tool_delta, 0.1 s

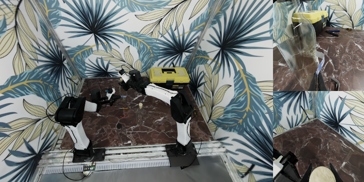R -120 582 554, -75 42 51, 57 1 82, 27. L -140 694 498, 90 18 40, 40 0 -91, 3. Camera 813, 0 78 63, 100 0 0

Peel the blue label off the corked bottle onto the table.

R501505501498501501473 L500530493487501500497
